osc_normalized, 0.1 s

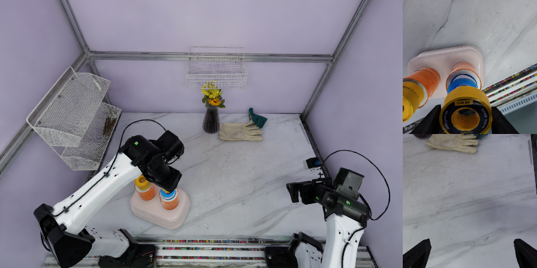R 207 -333 191, 69 12 -71, 17 -99 0, 95. L 190 153 230, 16 -11 -98, -47 -88 2, 54. Camera -139 36 880, 65 0 -76, 1 -100 0

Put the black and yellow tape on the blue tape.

[0.000, 0.000, 0.000, 0.000, 0.000, 0.000, -1.00, 0.000, 0.000, 0.000, -0.003, -0.001, -0.005, 0.11]
